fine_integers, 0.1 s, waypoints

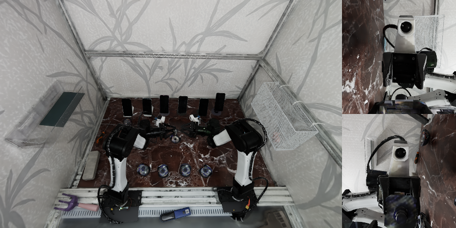R 347 -35 128, 16 99 -1, 6 -2 -100, 46. L 339 21 126, 15 -99 -4, -2 -4 100, 43. Camera -122 76 854, 63 -5 -78, -4 -100 3
34686,-3477,12848,-15773,787,-1770,4571,33949,2133,12569,16106,1020,1367,4280

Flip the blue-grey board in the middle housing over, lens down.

34346,-3966,12217,-16438,255,-2645,6964,34348,2172,12633,17053,1508,1293,3747
